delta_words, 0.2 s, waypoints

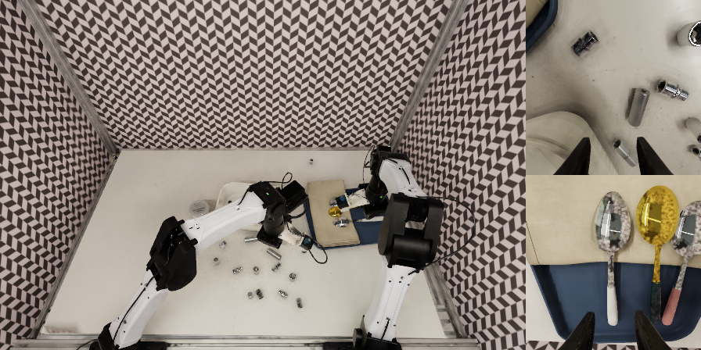R 327 811 510, 1 100 2, -12 -2 99, 35. L 30 807 414, 9 99 9, -46 13 -88, 40. Camera 877, -1 77 64, 100 1 0

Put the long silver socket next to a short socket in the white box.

R right 2 down 8 near 1 tipnear 1 open 1 L left 12 down 17 near 19 tipnear 6 cw 7 tipleft 7 close 1
